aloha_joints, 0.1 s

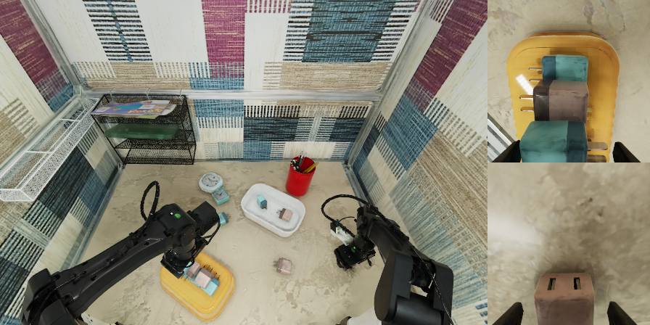R joints -21 92 55 -52 0 -43, 244 -399 29, -1 0 -100, 37 -93 0, 67. L joints -43 90 79 -80 -9 -99, 214 143 146, 7 13 -99, 83 -56 -1, 74. Camera -44 -18 840, 69 -2 -73, -2 -100 1
[-0.744, 1.568, 1.373, -1.398, -0.157, -1.726, 0.81, -0.361, 1.614, 0.959, -0.915, -0.006, -0.748, 0.73]

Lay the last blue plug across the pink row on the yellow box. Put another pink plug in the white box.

[-0.746, 1.549, 1.460, -1.513, -0.158, -1.720, 0.81, -0.361, 1.614, 0.959, -0.915, -0.006, -0.748, 0.72]
